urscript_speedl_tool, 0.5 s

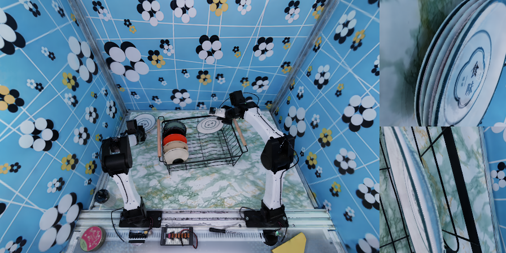R 168 696 636, -45 78 44, 15 -42 89, 6. L -332 833 646, -4 66 75, -9 -75 66, 14. Camera 882, -1 77 64, 100 1 0

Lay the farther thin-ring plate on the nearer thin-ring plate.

speedl(in_tool([0.066, 0.011, -0.059, 0.11, 0.15, 1.04]), a=5) # right
rq_move(255) # right
speedl(in_tool([-0.013, 0.043, -0.159, -0.18, -0.07, 0.07]), a=5) # left
rq_move(155) # left
